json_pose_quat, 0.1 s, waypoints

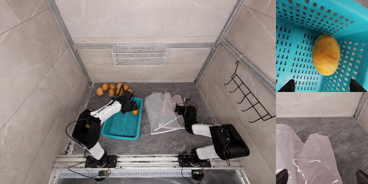R 374 -300 122, 94 -13 -32, -13 -99 5, 92. L 348 115 111, 37 -24 -90, 14 -94 31, 75. Camera -128 60 879, 65 0 -76, -1 -100 -1
{"right": {"position": [0.374, -0.300, 0.122], "rotation": [0.055, 0.811, -0.038, 0.581], "gripper": 0.092}, "left": {"position": [0.348, 0.115, 0.111], "rotation": [0.140, 0.969, 0.097, 0.179], "gripper": 0.075}}

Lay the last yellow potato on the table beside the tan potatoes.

{"left": {"position": [0.370, 0.100, 0.072], "rotation": [0.153, 0.963, 0.097, 0.199]}}
